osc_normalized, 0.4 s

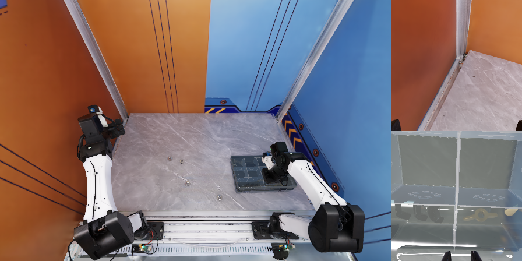R 205 -307 97, 10 0 -100, 8 -100 1, 19. L 359 455 338, 84 34 -43, 38 -93 -1, 95. Camera -123 56 875, 65 0 -76, 0 -100 0

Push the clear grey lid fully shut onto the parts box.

[-0.006, -0.003, -0.008, -0.009, -0.005, 0.001, 0.59, 0.000, 0.000, 0.000, 0.000, 0.000, 0.000, -0.98]
